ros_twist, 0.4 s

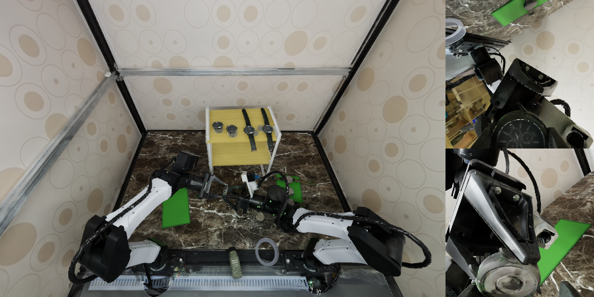R 201 28 214, 33 94 -6, 79 -31 -53, 63. L 207 48 228, -10 -92 -37, 84 -27 47, 43. Camera -119 53 876, 64 0 -77, 0 -100 1

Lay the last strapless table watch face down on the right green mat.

right_twist: {linear: {x: 0.001, y: 0.001, z: 0.003}, angular: {x: 0.00, y: -0.01, z: 0.00}}
right_gripper: {position: 0.057}
left_twist: {linear: {x: 0.000, y: 0.000, z: 0.000}, angular: {x: 0.00, y: 0.00, z: 0.00}}
left_gripper: {position: 0.038}
